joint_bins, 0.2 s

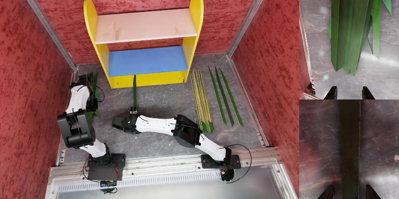R joints 75 138 115 -59 18 69, 184 157 15, 33 2 -94, 8 -100 1, 37. L joints 16 90 67 -67 -16 2, 248 422 100, -8 27 -96, 21 -94 -28, 30. Camera -150 47 968, 48 3 -88, 1 -100 -2

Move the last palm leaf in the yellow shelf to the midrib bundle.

128 128 128 128 128 128 110 128 127 128 128 128 128 87
